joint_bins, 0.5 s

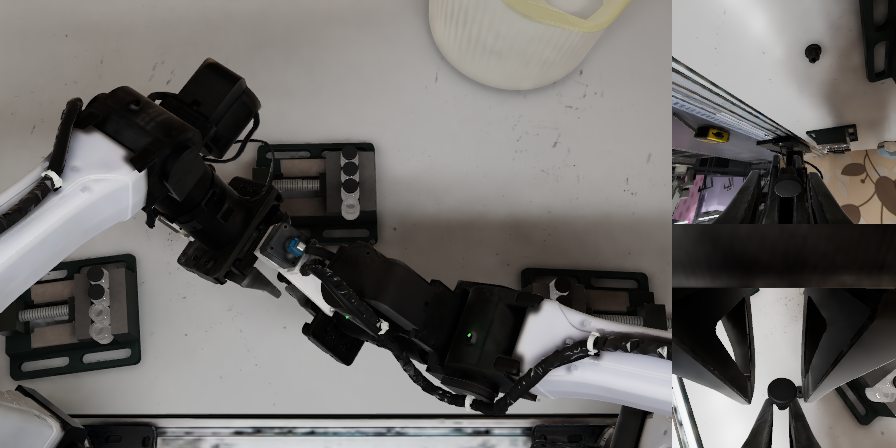R joints 68 80 43 -4 6 5, 163 44 127, 39 64 -66, 86 -51 0, 10. L joints -34 89 66 -63 36 -95, 174 65 141, -29 -51 -81, 86 -51 1, 32. Camera -34 3 878, 33 1 -94, 0 -100 -1

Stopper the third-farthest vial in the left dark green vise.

128 128 128 128 128 128 75 128 128 128 130 128 128 0
